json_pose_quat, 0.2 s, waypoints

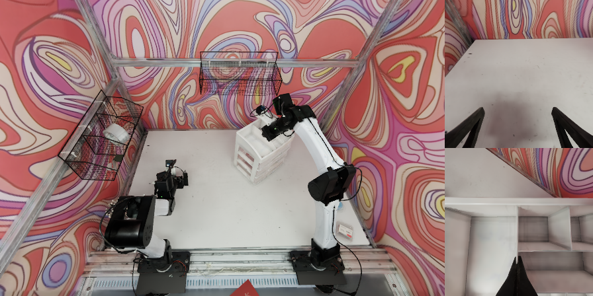R 470 -122 249, 41 32 -85, 62 -79 0, 2. L 376 307 76, 91 3 -42, 2 -100 -1, 93. Camera -123 75 879, 63 -1 -77, -1 -100 0
{"right": {"position": [0.470, -0.122, 0.249], "rotation": [0.087, -0.909, -0.316, -0.256], "gripper": 0.002}, "left": {"position": [0.376, 0.307, 0.076], "rotation": [0.012, -0.844, -0.006, -0.537], "gripper": 0.093}}

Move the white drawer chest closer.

{"right": {"position": [0.470, -0.121, 0.250], "rotation": [0.090, -0.908, -0.320, -0.254], "gripper": 0.000}}
